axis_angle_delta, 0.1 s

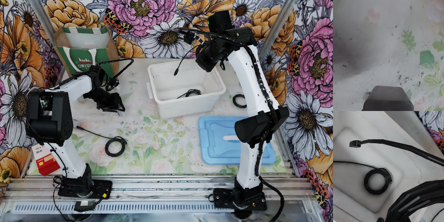R 442 -119 303, 52 25 -82, 77 -55 32, 16. L 340 224 75, 9 -47 -88, -10 -88 46, 34. Camera -162 -7 844, 55 2 -83, 6 -100 2

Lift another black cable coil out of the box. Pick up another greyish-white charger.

right position: -0.4 0.0 2.4; rotation: 0.43 -0.90 -0.01 3.8; gripper: 0.0
left position: -1.6 -0.1 1.9; rotation: -0.61 0.68 0.41 15.1; gripper: 0.0
